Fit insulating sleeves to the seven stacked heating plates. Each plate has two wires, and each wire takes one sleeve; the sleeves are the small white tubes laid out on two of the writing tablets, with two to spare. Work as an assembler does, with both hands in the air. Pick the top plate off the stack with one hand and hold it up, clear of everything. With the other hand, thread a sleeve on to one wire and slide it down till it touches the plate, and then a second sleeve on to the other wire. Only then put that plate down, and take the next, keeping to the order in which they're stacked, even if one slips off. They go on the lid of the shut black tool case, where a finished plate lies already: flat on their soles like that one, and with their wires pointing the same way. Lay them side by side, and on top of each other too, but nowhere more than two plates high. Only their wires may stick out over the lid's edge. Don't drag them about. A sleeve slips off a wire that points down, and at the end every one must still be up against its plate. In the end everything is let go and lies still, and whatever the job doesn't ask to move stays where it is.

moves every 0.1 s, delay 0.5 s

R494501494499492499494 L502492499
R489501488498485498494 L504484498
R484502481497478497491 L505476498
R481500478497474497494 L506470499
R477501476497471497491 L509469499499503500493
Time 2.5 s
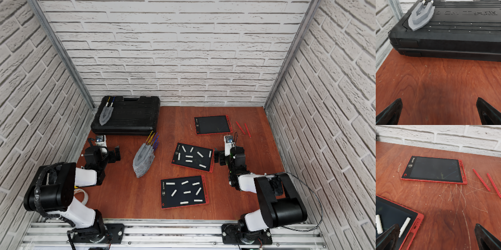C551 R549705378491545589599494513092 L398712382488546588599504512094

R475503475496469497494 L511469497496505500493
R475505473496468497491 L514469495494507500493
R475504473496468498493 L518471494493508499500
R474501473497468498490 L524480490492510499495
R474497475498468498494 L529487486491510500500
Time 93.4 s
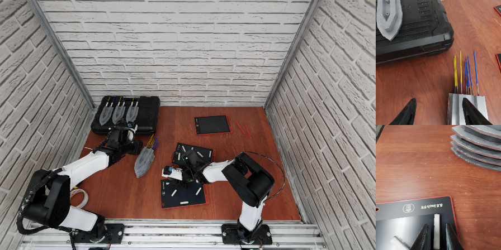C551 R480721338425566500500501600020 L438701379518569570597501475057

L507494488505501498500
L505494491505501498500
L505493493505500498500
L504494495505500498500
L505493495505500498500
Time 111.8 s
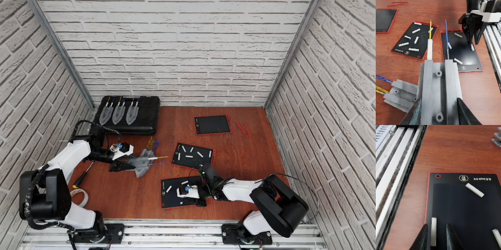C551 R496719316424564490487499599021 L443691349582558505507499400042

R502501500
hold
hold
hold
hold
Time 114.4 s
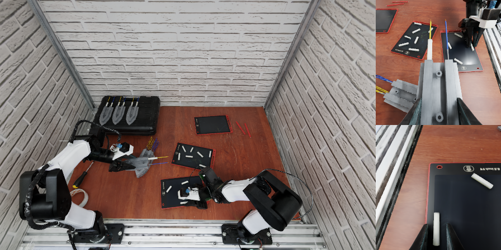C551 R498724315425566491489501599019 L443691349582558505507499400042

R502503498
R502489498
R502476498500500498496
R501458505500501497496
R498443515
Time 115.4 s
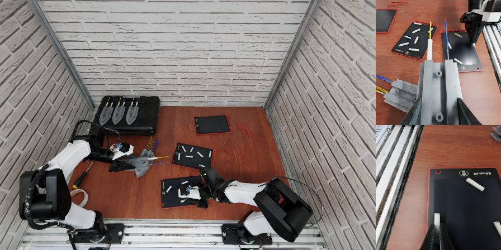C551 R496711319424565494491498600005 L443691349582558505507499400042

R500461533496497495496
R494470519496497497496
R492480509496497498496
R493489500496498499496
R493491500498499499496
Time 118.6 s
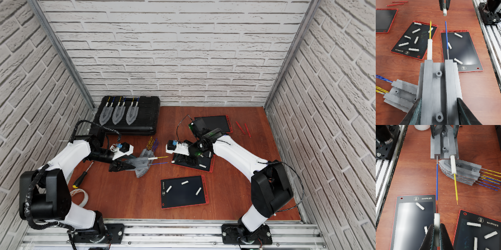C551 R488685347430571494493501600005 L443691349582558505507499400042

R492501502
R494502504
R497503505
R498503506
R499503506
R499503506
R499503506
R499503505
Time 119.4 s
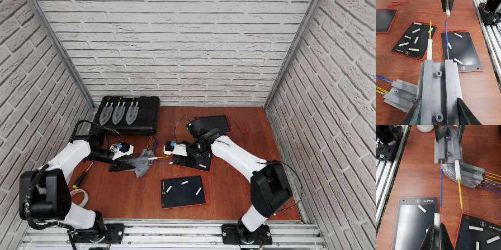C551 R486684345430571493492501600005 L443691349582558505507499400042

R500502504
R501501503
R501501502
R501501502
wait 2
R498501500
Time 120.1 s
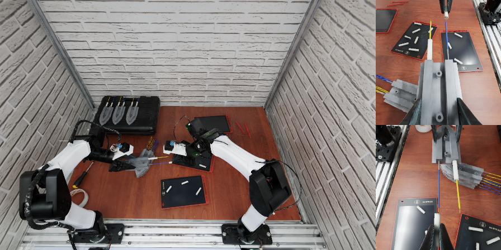C551 R486685346430571494493501600005 L443691349582558505507499400042

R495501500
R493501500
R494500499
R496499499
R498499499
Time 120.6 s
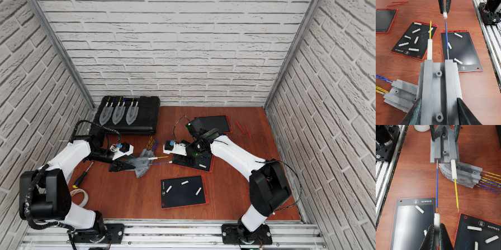C551 R486685347430572495493501600005 L443691349582558505507499400042

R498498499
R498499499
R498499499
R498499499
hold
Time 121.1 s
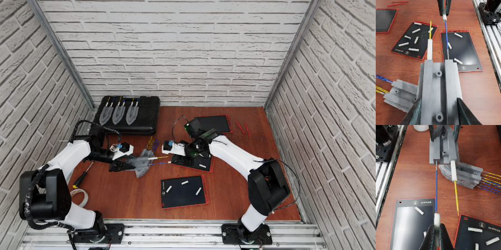C551 R484685347431572495494501600005 L443691349582558505507499400042

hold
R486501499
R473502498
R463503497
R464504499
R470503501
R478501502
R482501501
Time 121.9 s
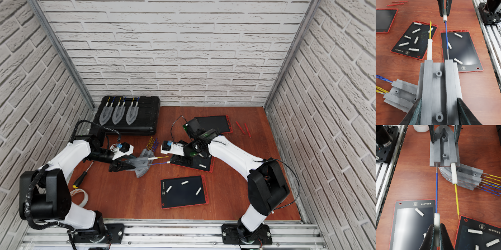C551 R479685346431572494492501600005 L443691349582558505507499400042

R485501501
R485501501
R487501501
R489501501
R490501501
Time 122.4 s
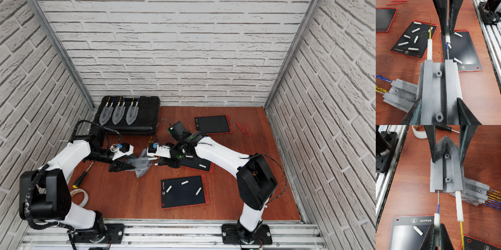C551 R469687345431572494492501600005 L442691348581558505507499400042

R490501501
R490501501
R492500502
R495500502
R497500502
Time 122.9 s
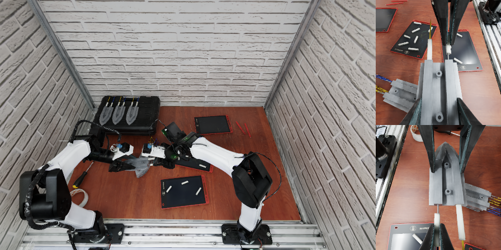C551 R464687345431572494493501600005 L442691348581558505507499400042

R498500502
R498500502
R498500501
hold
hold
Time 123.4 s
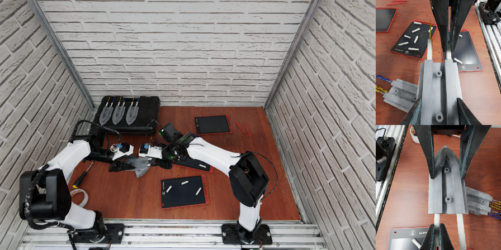C551 R462687345431572494493501600005 L442691349581558505507499400042

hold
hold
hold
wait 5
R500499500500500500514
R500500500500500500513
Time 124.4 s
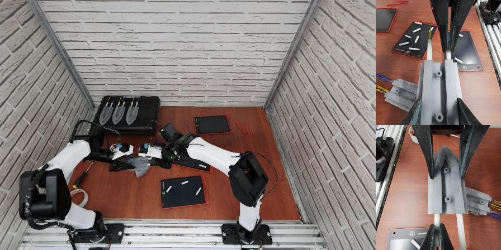C551 R461687345431572495494501600005 L442691349581558506507499400042

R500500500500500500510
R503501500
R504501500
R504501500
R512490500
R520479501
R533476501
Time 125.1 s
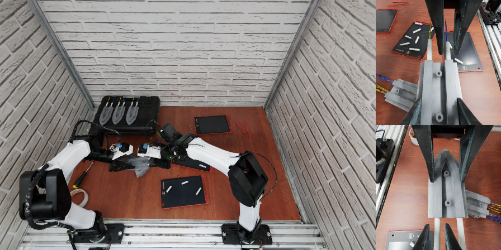C551 R460687345430571495493500600017 L442691349582558506508499400042

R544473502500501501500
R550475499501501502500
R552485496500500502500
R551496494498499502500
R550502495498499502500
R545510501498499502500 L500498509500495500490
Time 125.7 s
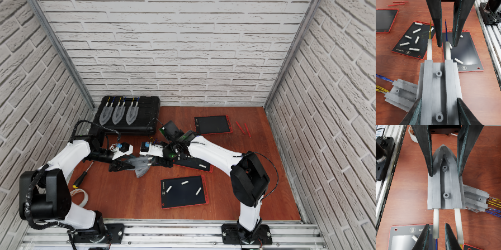C551 R468682348431572498497500600017 L442691349582558506508499400042

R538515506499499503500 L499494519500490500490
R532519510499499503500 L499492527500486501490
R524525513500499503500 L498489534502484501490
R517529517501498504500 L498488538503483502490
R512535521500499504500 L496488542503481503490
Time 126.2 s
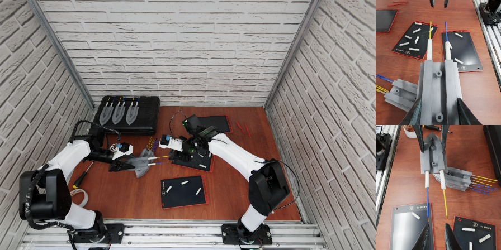C551 R486681351430571501502500600017 L442691349582558506508498400042

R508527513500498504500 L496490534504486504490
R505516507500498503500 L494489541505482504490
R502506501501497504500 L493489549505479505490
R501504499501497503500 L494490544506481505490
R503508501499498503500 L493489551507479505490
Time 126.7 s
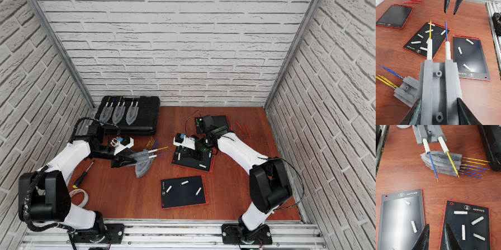C551 R496691359429570503506501600017 L443689357580557516526492404042

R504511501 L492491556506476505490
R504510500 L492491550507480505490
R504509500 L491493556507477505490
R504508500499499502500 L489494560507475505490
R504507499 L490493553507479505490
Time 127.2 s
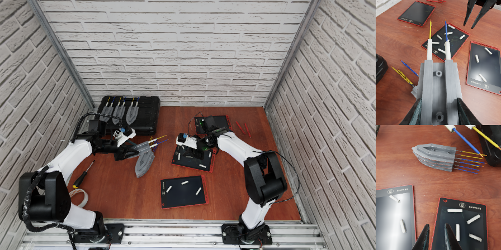C551 R497695363428569505506500600017 L443688368574560531546490412042

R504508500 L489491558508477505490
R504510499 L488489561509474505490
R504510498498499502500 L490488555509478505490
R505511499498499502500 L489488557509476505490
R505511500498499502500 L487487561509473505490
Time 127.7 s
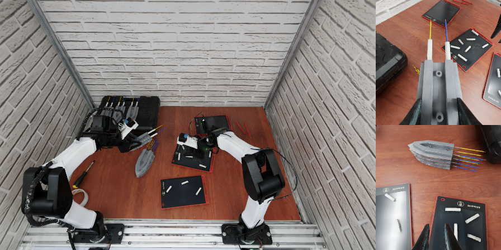C551 R498697365428569505507500600017 L442689380564564543563489423042

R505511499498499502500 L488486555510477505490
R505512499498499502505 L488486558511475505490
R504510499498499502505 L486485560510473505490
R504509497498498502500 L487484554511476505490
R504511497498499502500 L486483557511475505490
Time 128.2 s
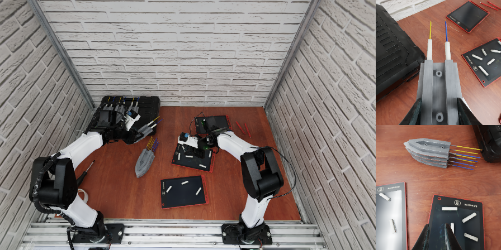C551 R498699367427568506508499600017 L442690393551567553578489439042

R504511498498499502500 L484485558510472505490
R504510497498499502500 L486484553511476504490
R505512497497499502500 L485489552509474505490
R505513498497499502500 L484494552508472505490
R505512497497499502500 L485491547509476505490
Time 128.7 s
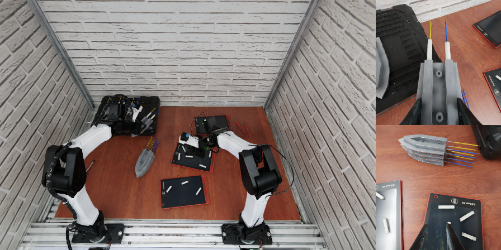C551 R499702369427568507508499600021 L441691408533570563591493460042

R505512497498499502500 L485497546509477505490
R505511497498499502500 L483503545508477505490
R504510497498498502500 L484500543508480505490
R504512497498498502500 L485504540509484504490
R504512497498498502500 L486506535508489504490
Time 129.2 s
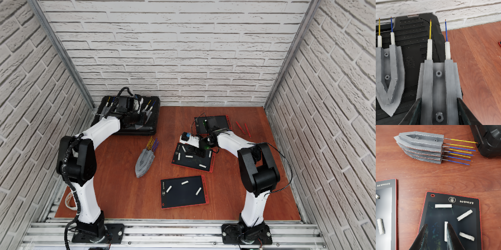C551 R500704371427568507509499600021 L441693422518570569598496479042

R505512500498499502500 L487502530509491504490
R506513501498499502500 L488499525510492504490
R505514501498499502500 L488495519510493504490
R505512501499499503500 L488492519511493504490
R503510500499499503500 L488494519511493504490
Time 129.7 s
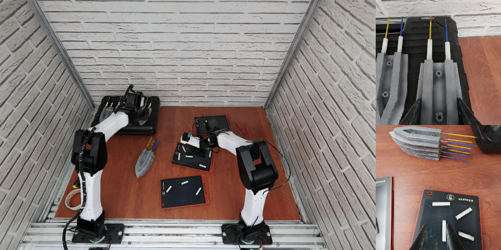C551 R501707373427568508510499600021 L440700432507572569600497493042

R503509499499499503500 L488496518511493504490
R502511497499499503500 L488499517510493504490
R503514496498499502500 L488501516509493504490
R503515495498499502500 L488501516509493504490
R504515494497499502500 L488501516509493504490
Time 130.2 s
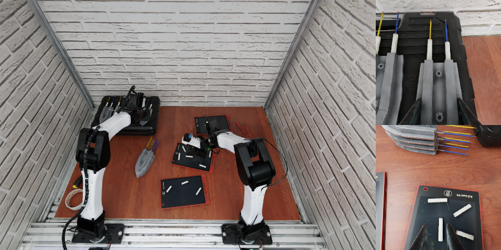C551 R502711375427568508511500599021 L440703434507572569600497493042

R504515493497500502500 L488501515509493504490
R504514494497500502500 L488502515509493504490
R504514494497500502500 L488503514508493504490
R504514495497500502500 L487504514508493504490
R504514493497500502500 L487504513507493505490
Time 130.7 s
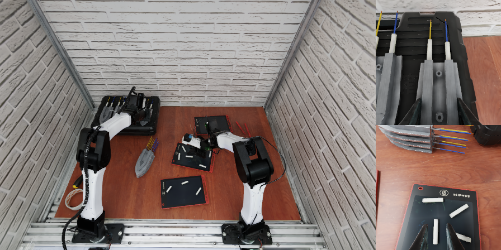C551 R502714376426567509511499599021 L440704434507571570600497493042

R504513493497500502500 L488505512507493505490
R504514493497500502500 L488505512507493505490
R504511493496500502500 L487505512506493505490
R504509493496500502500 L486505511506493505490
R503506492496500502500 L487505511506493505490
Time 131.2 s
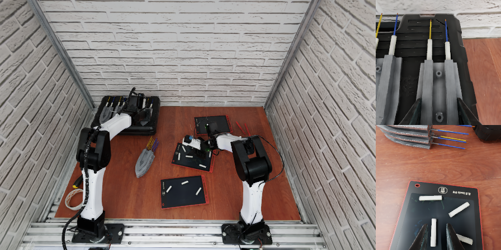C551 R502718377426567510512498599021 L440704435507570571600497493042

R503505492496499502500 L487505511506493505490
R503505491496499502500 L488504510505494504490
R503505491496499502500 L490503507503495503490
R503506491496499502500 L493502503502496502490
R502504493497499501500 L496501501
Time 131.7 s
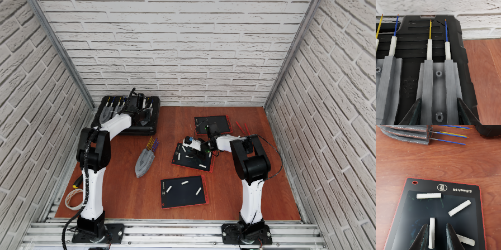C551 R502720378426567511512497599021 L440705436506569572600497494042

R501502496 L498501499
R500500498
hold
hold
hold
